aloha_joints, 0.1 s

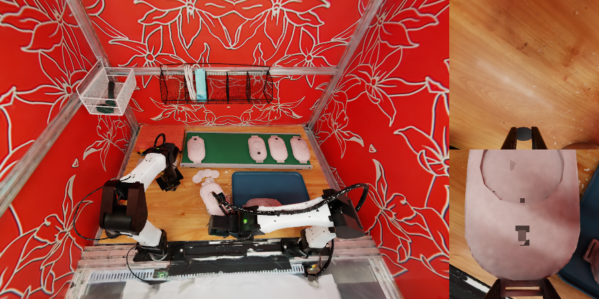R joints 87 93 65 -46 27 56, 96 31 101, 46 22 -86, 46 -89 2, 37. L joints -8 88 61 -65 0 -44, 249 270 81, -3 0 -100, 59 -81 -1, 16. Camera -150 61 856, 63 -4 -78, -3 -100 2
[-0.131, 1.543, 1.070, -1.131, 0.002, -0.761, 0.18, 1.517, 1.625, 1.127, -0.801, 0.476, 0.970, 0.41]

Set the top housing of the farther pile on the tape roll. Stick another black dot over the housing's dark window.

[-0.226, 1.427, 1.030, -1.183, -0.001, -0.762, 0.12, 1.532, 1.733, 1.155, -0.737, 0.596, 1.100, 0.26]
